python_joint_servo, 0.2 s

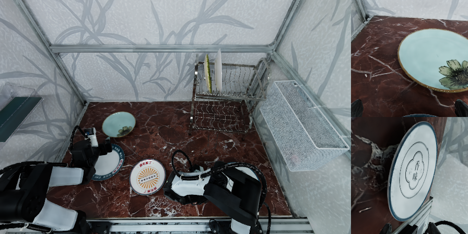R joints 63 106 50 -82 36 61, 145 -239 74, 26 -80 -54, 17 -52 84, 40. L joints 2 91 21 47 -7 -3, 384 334 84, 90 14 -41, 15 -99 0, 94. Camera -49 -59 799, 64 0 -77, 0 -100 0
right.servo_j([1.103, 1.843, 0.879, -1.435, 0.628, 1.068])
right.gripper.move(0.040)
left.servo_j([0.038, 1.590, 0.364, 0.829, -0.120, -0.046])
left.gripper.move(0.094)

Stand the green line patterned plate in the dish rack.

right.servo_j([1.094, 1.890, 0.851, -1.347, 0.637, 1.058])
